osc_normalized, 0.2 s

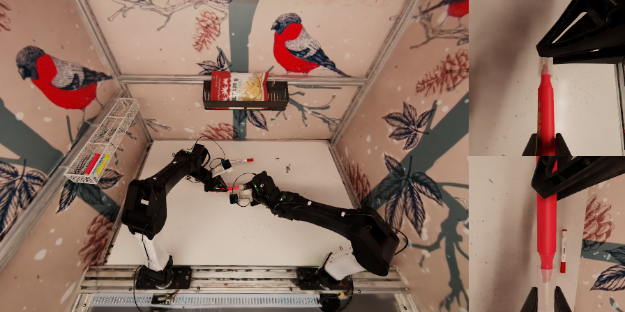R 325 -10 146, 66 44 -61, 63 13 77, 14. L 317 83 146, -14 -73 -67, -91 -17 37, 14. Camera -100 46 874, 64 0 -77, 0 -100 1

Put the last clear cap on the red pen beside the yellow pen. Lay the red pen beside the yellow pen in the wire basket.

[-0.027, 0.065, 0.038, 0.061, -0.009, 0.069, 1.00, 0.011, -0.039, 0.035, -0.059, -0.031, -0.026, 1.00]
